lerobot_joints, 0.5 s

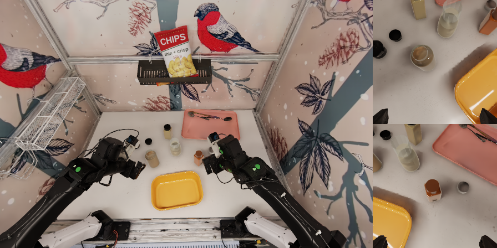R joints 35 53 59 -53 6 4, 234 -172 238, 62 29 -73, 44 -90 1, 88. L joints -33 55 62 -58 -1 -2, 220 165 235, 54 -32 -78, -51 -86 0, 88. Camera -124 -55 883, 65 0 -76, -2 -100 -1
{"right_j1.pos": 34.5, "right_j2.pos": 53.0, "right_j3.pos": 59.3, "right_j4.pos": -52.9, "right_j5.pos": 6.4, "right_j6.pos": 3.7, "right_grip.pos": 100, "left_j1.pos": -32.7, "left_j2.pos": 54.7, "left_j3.pos": 62.1, "left_j4.pos": -58.0, "left_j5.pos": -1.2, "left_j6.pos": -1.8, "left_grip.pos": 100}

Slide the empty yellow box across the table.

{"right_j1.pos": 39.0, "right_j2.pos": 55.3, "right_j3.pos": 64.0, "right_j4.pos": -58.0, "right_j5.pos": 6.6, "right_j6.pos": 5.5, "right_grip.pos": 100, "left_j1.pos": -33.0, "left_j2.pos": 54.6, "left_j3.pos": 63.5, "left_j4.pos": -58.6, "left_j5.pos": -1.9, "left_j6.pos": -2.4, "left_grip.pos": 100}
